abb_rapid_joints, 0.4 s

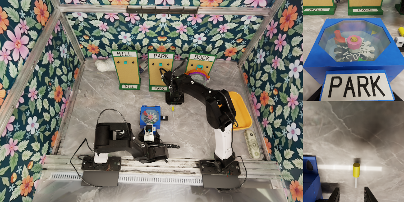R joints 36 118 93 -60 2 34, 341 -70 71, 8 2 -100, 3 -100 -2, 32. L joints -84 106 31 4 -67 -69, 183 61 34, 93 -2 -37, -3 -100 -1, 66. Camera -187 37 990, 51 2 -86, 3 -100 0
T_ROB_R: MoveAbsJ [35.5,118.4,93.1,-60.1,2.1,33.7], vmax, fine, tool0;
T_ROB_R: g_MoveTo 32.4;
T_ROB_L: MoveAbsJ [-84.2,105.9,31.4,3.8,-67.1,-69.0], vmax, fine, tool0;
T_ROB_L: g_MoveTo 66.4;

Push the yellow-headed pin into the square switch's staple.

T_ROB_R: MoveAbsJ [35.4,118.8,94.5,-61.9,3.3,34.5], vmax, fine, tool0;
T_ROB_R: g_MoveTo 32.1;
T_ROB_L: g_MoveTo 25.5;
